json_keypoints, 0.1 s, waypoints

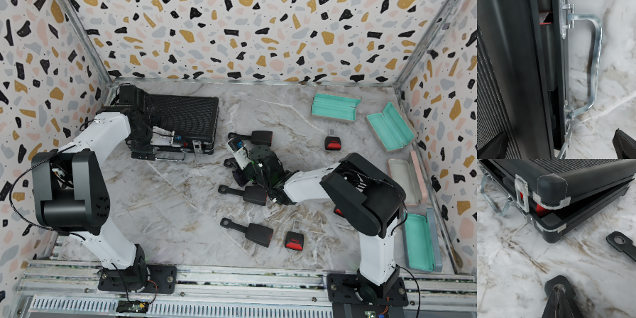R 354 72 43, 57 66 -49, 75 -66 0, 0. L 388 320 84, 35 -3 -94, -93 6 -35, 90. Camera -94 32 823, 51 2 -86, 5 -100 0
{"right": {"points": [285.4, -7.4, 101.2, 346.6, 78.3, 42.7, 361.7, 65.1, 42.7]}, "left": {"points": [345.7, 323.2, 196.6, 336.9, 323.0, 65.0, 439.2, 317.0, 103.8]}}

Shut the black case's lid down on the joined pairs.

{"right": {"points": [266.3, -29.0, 144.2, 330.1, 62.3, 98.6, 345.4, 49.4, 98.5]}, "left": {"points": [335.0, 325.4, 172.5, 322.8, 325.9, 40.8, 427.1, 317.9, 77.9]}}
